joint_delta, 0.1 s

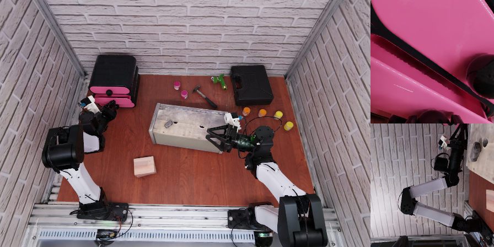R joints 9 71 27 43 -70 91, 261 -107 237, 20 98 -1, -3 0 -100, 47. L joints 13 109 35 63 20 -39, 462 348 97, 97 -13 -19, 4 -74 67, 29. Camera -94 -28 961, 48 2 -88, 6 -100 1

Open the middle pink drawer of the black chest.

R500500500500500500501 L504497492503507502489
